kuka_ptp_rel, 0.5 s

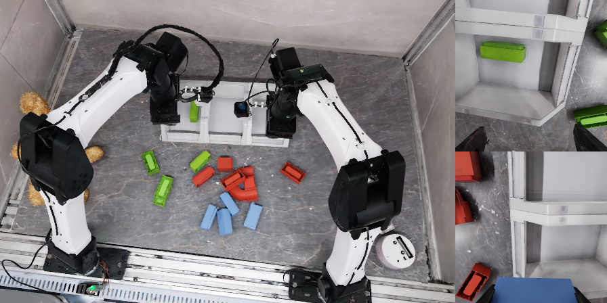R joints 23 115 100 -65 -4 -70, 385 -129 124, 12 15 -98, 99 4 13, 63. L joints -22 116 104 -69 -1 59, 396 144 133, 14 -3 -99, -98 -14 -13, 80. Camera -28 -41 878, 39 3 -92, 11 -99 2

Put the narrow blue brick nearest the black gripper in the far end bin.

R: PTP_REL {A1 -1.44, A2 18.55, A3 28.01, A4 -6.12, A5 -2.22, A6 -0.56}
R: GRIP(49.9)
L: PTP_REL {A1 7.14, A2 -20.83, A3 -37.73, A4 15.81, A5 6.59, A6 -7.95}
L: GRIP(88.1)
